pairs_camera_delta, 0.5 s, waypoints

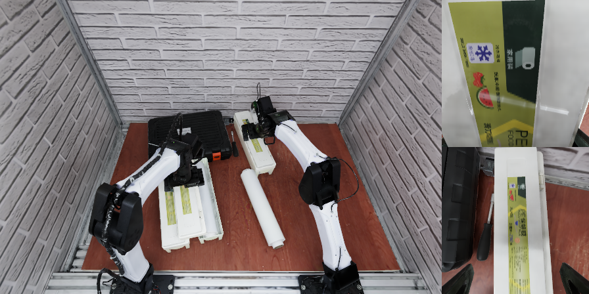R 148 -61 1008, -15 11 98, 97 -17 17, 97. L -131 148 861, -3 56 83, 98 -16 14, 88. Camera 885, 1 -62 -78

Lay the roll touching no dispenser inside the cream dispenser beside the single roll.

R: position x=+4 y=-17 z=+18 rotation rx=+3.3 ry=+0.1 rz=-0.3 grip=+1 | L: position x=+0 y=+0 z=+0 rotation rx=-0.1 ry=+0.0 rz=-0.2 grip=-12
